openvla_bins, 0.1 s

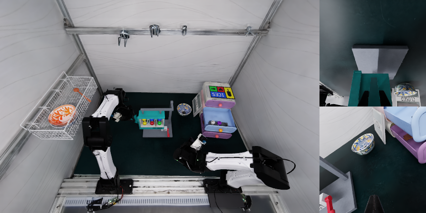R 191 202 798, 17 -50 85, 82 54 16, 2. L -177 89 865, 41 60 69, -1 -76 66, 10. Camera 865, 1 -64 -76

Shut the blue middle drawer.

141 125 130 121 134 125 0 128 128 128 128 128 128 0
